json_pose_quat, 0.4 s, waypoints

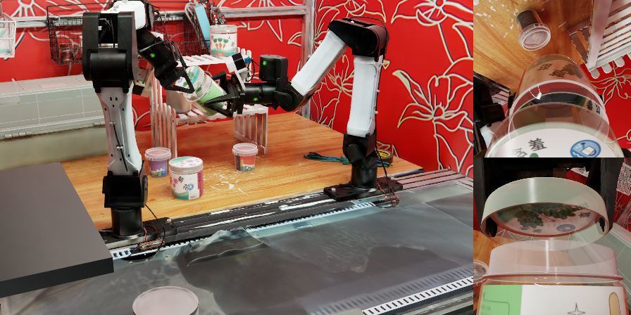R 258 19 227, 18 98 4, 92 -18 36, 81. L 245 76 274, 15 -73 -67, 91 -16 38, 83. Camera -1078 549 550, 86 -40 -33, -42 -91 0
{"right": {"position": [0.258, 0.019, 0.227], "rotation": [0.352, -0.442, -0.535, -0.628], "gripper": 0.081}, "left": {"position": [0.245, 0.076, 0.274], "rotation": [0.374, 0.744, 0.528, -0.164], "gripper": 0.083}}

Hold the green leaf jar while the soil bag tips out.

{"right": {"position": [0.254, 0.020, 0.220], "rotation": [0.354, -0.440, -0.541, -0.623], "gripper": 0.070}, "left": {"position": [0.246, 0.074, 0.262], "rotation": [0.364, 0.743, 0.538, -0.161], "gripper": 0.070}}
